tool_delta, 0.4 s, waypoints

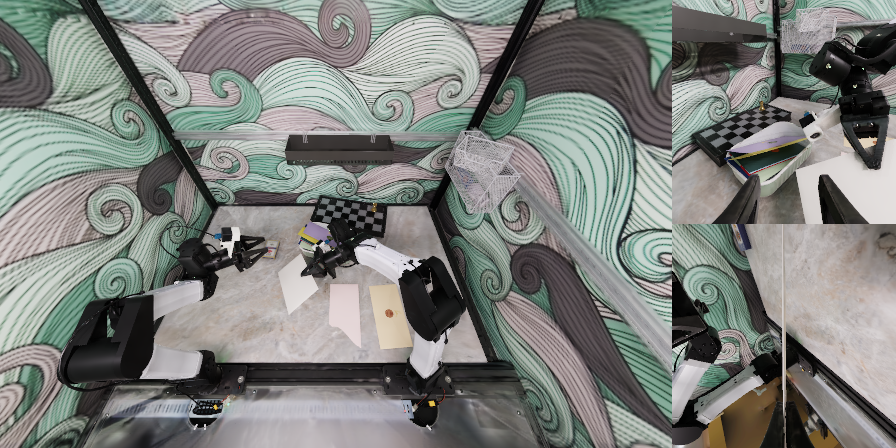R -102 638 329, -86 45 -25, 51 84 -22, 2. L -238 574 397, 90 0 43, 43 0 -90, 44. Camera 801, 0 76 65, 100 0 0

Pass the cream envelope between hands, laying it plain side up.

R505529622500494425498 L498498501501500499501
